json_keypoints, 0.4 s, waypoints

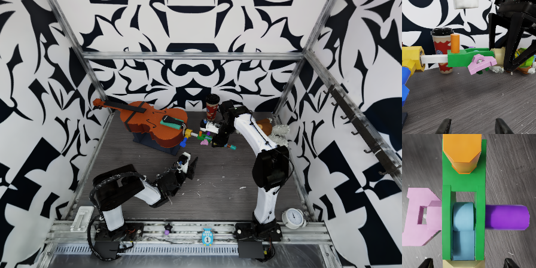R 383 -121 170, 12 35 -93, 95 -31 0, 55. L 295 -9 154, 87 -49 2, -49 -87 -1, 35. Camera -137 -39 897, 61 -1 -79, 0 -100 1
{"right": {"points": [368.9, -163.2, 281.5, 347.2, -109.2, 170.0, 418.9, -132.9, 170.1]}, "left": {"points": [190.6, 50.3, 151.7, 281.4, -32.8, 153.3, 308.4, 14.8, 154.0]}}

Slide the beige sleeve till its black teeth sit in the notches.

{"right": {"points": [366.1, -164.0, 279.1, 348.4, -112.0, 167.4, 411.2, -133.4, 167.1]}, "left": {"points": [190.6, 50.3, 151.4, 281.3, -33.0, 153.4, 308.5, 14.9, 154.0]}}
